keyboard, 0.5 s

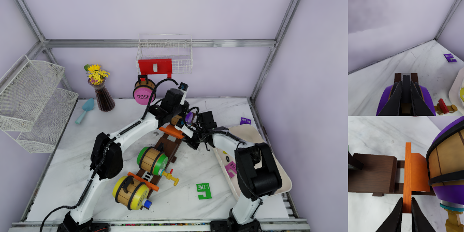R 51 790 512, -58 72 37, 45 -9 89, 14. L 47 691 652, 40 51 76, 88 0 -47, 14. Camera 884, 0 77 64, 100 0 0

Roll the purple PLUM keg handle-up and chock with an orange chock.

R> d1 f3 w2 x14 L> x2
